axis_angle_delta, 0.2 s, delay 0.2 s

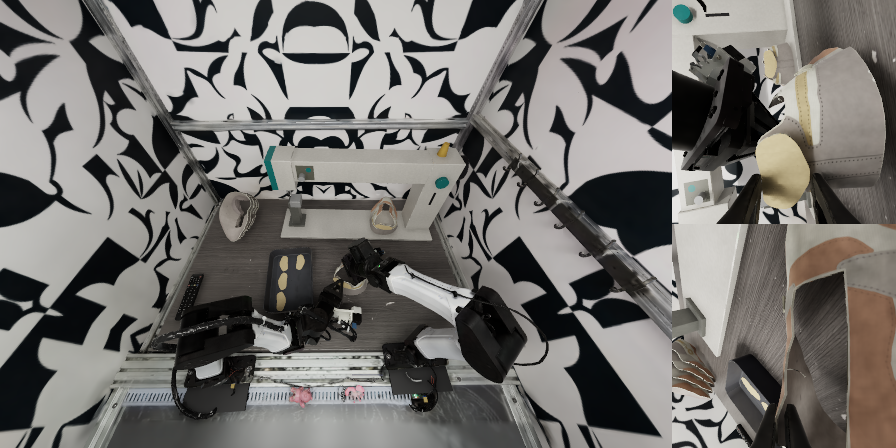R 292 -110 101, 53 34 -78, -69 -36 -63, 5. L 209 -77 107, 84 -52 -16, -11 14 -98, 35. Camera -71 -41 802, 62 -5 -78, -7 -100 1

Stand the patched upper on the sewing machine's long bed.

right position: 0.3 0.1 0.2; rotation: -0.38 -0.92 0.10 0.8; gripper: 0.0
left position: -1.5 1.3 0.2; rotation: 0.22 0.65 -0.73 1.5; gripper: 4.6
